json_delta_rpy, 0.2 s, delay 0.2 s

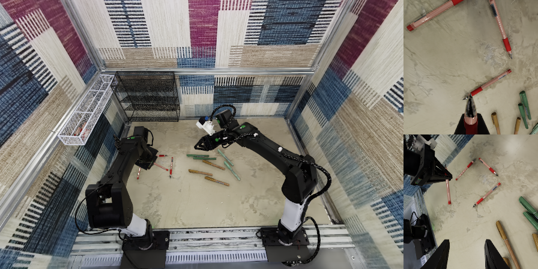R 341 64 240, 9 80 -60, 69 -48 -54, 37. L 319 300 136, 22 -6 -97, 86 -46 23, 9. Camera -119 58 888, 63 -1 -78, -3 -100 -1

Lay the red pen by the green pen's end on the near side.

{"right": {"position": {"x": 0.0, "y": -0.8, "z": 0.2}, "rotation": {"roll": -0.1, "pitch": -0.1, "yaw": 0.0}, "grip": 0.41}, "left": {"position": {"x": -8.0, "y": 18.1, "z": -27.0}, "rotation": {"roll": 0.5, "pitch": 2.5, "yaw": 7.5}, "grip": 0.00}}
